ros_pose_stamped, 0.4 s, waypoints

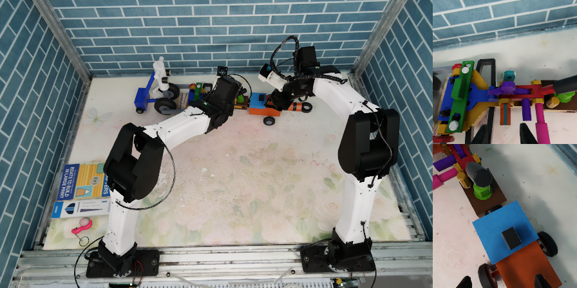R 505 -164 116, 38 44 -81, 80 -60 6, 55. L 502 24 132, 81 0 -58, -8 -99 -12, 30. Camera -100 31 833, 51 0 -86, -2 -100 -1
right_pose: {position: {x: 0.5050, y: -0.1639, z: 0.1160}, orientation: {x: -0.846, y: -0.435, z: -0.285, w: 0.113}}
right_gripper: {position: 0.0548}
left_pose: {position: {x: 0.5016, y: 0.0237, z: 0.1323}, orientation: {x: -0.886, y: 0.063, z: -0.457, w: 0.035}}
left_gripper: {position: 0.0298}

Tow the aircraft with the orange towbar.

right_pose: {position: {x: 0.5103, y: -0.1806, z: 0.1319}, orientation: {x: -0.798, y: -0.510, z: -0.320, w: -0.008}}
right_gripper: {position: 0.0549}
left_pose: {position: {x: 0.4959, y: 0.0744, z: 0.1317}, orientation: {x: -0.929, y: 0.097, z: -0.356, w: 0.022}}
left_gripper: {position: 0.0303}
